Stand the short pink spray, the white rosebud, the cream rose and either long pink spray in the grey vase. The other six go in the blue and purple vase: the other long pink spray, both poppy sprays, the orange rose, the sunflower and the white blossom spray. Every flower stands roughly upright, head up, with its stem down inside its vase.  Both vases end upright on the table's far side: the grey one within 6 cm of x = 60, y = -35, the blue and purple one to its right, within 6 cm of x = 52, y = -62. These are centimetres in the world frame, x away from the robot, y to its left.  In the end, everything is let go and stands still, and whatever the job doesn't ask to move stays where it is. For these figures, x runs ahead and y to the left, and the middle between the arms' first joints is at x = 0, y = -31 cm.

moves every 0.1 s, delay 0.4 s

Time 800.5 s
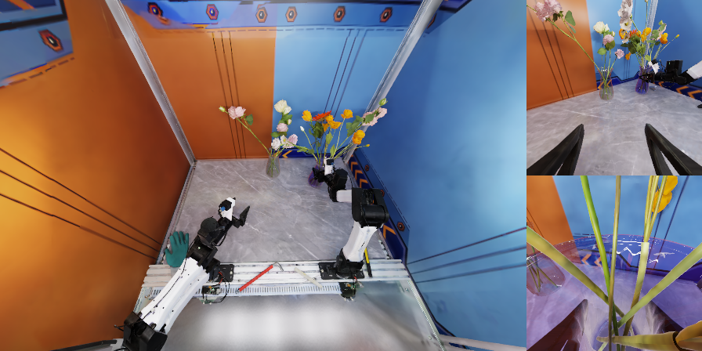C550 R587683423472518594596502528076 L477659347554504584584501446079

R499512499496499500500
R499527499492500500500
R499529499491500500500
R499529499491500500500
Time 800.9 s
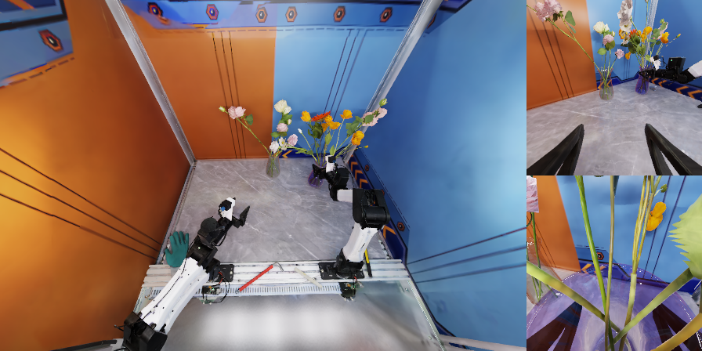C550 R587673424472508596596499528093 L477659347554504584584501446079

R501528499491500500500
R500525499493500500500
R500519499495500500500
R499510499
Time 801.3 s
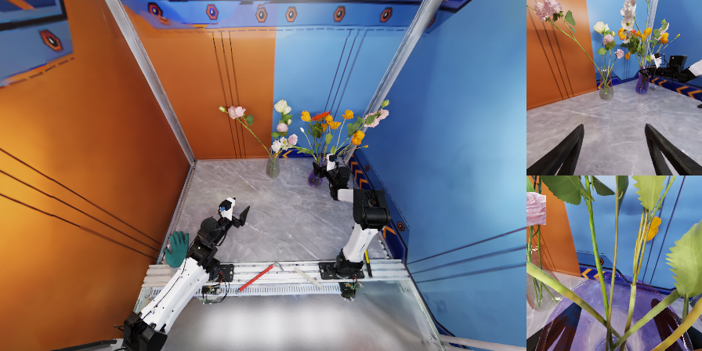C550 R587671424472506596596498528093 L477659347554504584584501446079

hold
R500495500
R500495500
R500495500
